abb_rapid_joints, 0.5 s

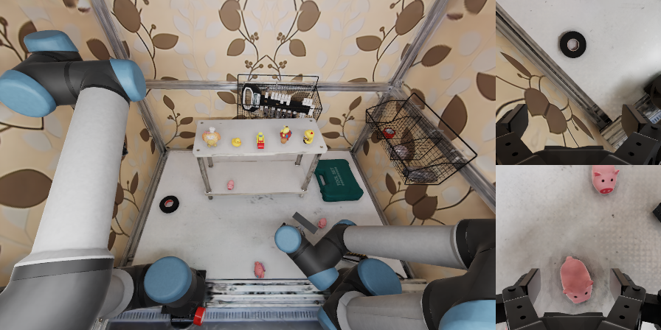R joints -141 -97 158 -155 -120 82, 190 -136 46, 35 -35 -87, -70 -71 0, 64. L joints -173 -108 93 -74 -90 50, 322 483 439, -1 0 -100, -68 -73 1, 85. Camera -132 81 880, 65 -1 -76, 0 -100 1
T_ROB_R: MoveAbsJ [-141.4,-96.7,157.7,-154.6,-119.6,82.4], vmax, fine, tool0;
T_ROB_R: g_MoveTo 64.0;
T_ROB_L: MoveAbsJ [-172.7,-108.4,92.7,-73.7,-89.9,50.4], vmax, fine, tool0;
T_ROB_L: g_MoveTo 85.0;

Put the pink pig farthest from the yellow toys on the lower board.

T_ROB_R: MoveAbsJ [-141.8,-93.7,158.4,-158.6,-119.6,81.9], vmax, fine, tool0;
